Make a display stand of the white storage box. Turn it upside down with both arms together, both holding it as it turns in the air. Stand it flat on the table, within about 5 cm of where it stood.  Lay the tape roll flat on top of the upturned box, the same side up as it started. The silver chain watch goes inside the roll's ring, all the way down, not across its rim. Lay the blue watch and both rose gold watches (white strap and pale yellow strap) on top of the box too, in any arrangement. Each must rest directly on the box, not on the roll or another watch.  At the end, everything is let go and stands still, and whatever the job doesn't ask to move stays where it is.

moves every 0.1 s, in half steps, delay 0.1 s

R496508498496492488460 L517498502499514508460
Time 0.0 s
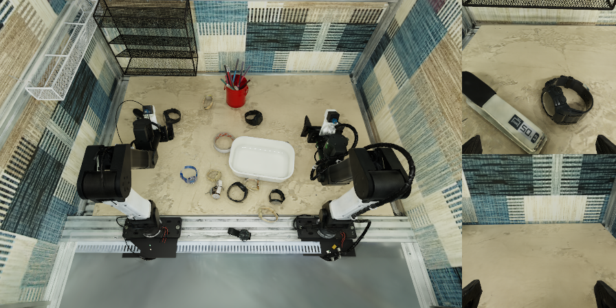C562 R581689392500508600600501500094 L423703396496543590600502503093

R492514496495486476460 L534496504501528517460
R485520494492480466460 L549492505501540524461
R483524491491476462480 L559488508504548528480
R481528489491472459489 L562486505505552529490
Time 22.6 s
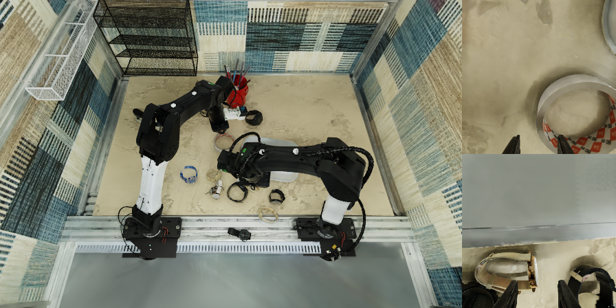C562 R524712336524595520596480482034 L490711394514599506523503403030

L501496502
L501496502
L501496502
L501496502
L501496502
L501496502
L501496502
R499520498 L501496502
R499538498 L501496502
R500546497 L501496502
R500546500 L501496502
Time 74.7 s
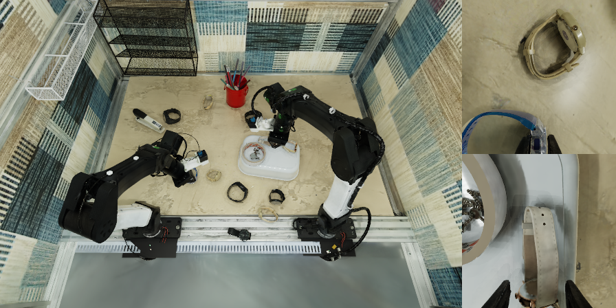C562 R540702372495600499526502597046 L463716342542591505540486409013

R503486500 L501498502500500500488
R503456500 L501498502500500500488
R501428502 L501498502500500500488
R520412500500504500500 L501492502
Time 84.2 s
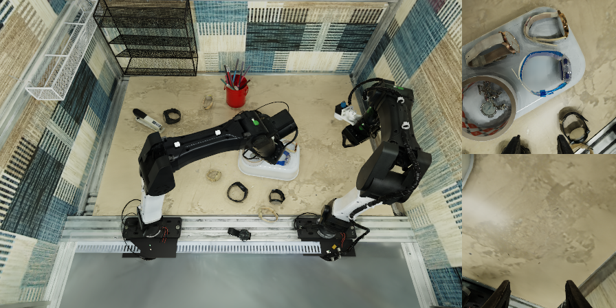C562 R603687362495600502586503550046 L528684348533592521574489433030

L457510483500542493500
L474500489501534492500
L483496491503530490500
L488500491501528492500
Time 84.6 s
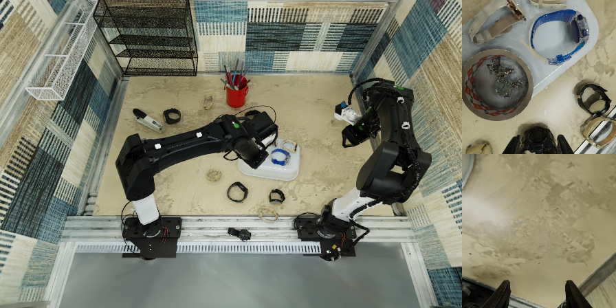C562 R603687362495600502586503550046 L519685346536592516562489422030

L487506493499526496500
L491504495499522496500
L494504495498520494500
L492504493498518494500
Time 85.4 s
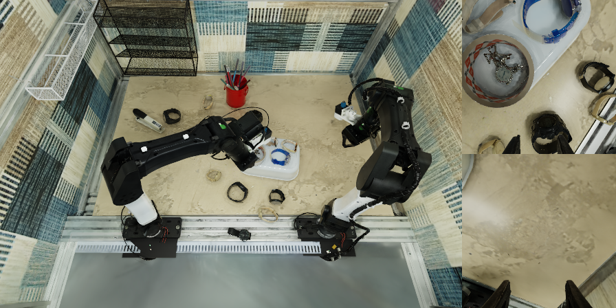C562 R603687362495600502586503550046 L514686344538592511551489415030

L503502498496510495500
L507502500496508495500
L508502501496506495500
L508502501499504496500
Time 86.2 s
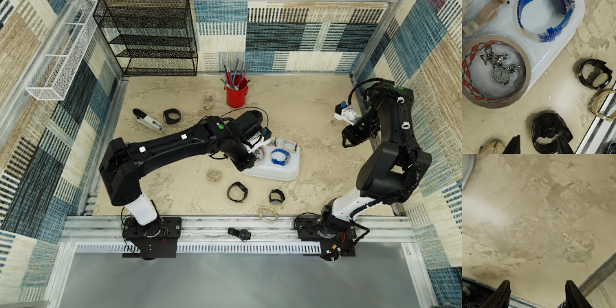C562 R603687362495600502586503550046 L514686344541591509547487413030

hold
hold
hold
hold
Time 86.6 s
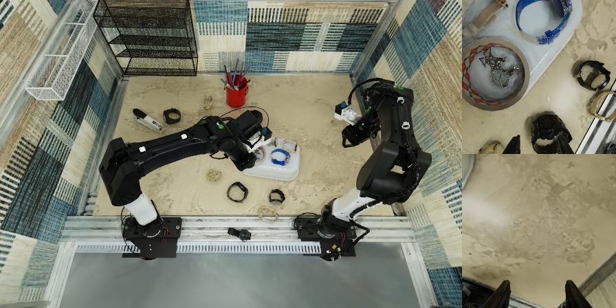C562 R603687362495600502586503550046 L515686344541591509547487413030

hold
hold
hold
hold
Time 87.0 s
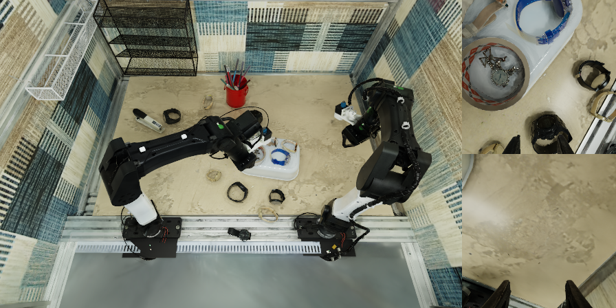C562 R603687362495600502586503550046 L515686344541591509547487413030

hold
hold
hold
hold
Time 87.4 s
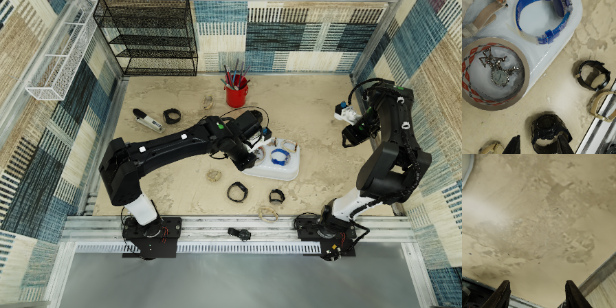C562 R603687362495600502586503550046 L515686344541591509547487413030

hold
hold
hold
hold
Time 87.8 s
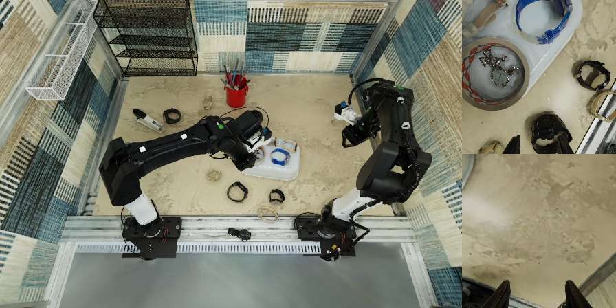C562 R603687362495600502586503550046 L515686344541591509547487413030

done
